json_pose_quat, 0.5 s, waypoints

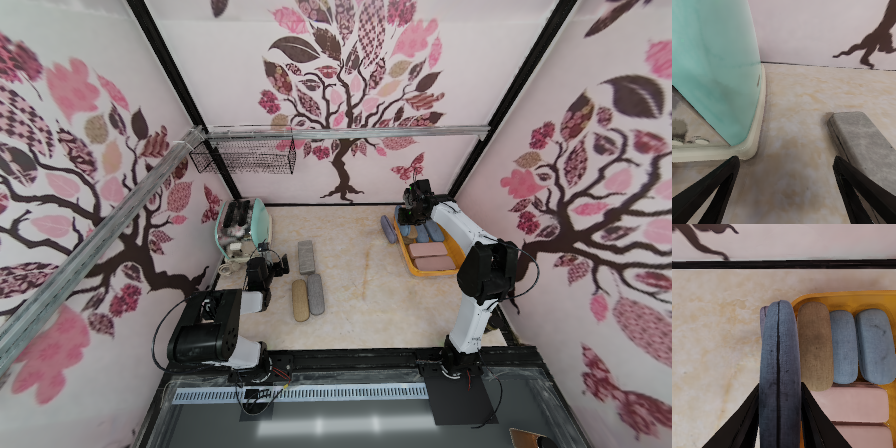R 496 -244 157, 48 7 -87, 2 -100 -7, 38. L 375 316 71, 90 1 -43, 3 -100 4, 94. Camera -57 60 801, 64 -1 -77, -2 -100 -1
{"right": {"position": [0.496, -0.244, 0.157], "rotation": [0.034, -0.968, 0.001, -0.248], "gripper": 0.038}, "left": {"position": [0.375, 0.316, 0.071], "rotation": [0.007, 0.846, 0.025, 0.532], "gripper": 0.094}}

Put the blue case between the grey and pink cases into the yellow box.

{"right": {"position": [0.534, -0.367, 0.174], "rotation": [0.008, -0.961, -0.028, -0.274], "gripper": 0.000}, "left": {"position": [0.375, 0.317, 0.071], "rotation": [0.007, 0.846, 0.024, 0.532]}}
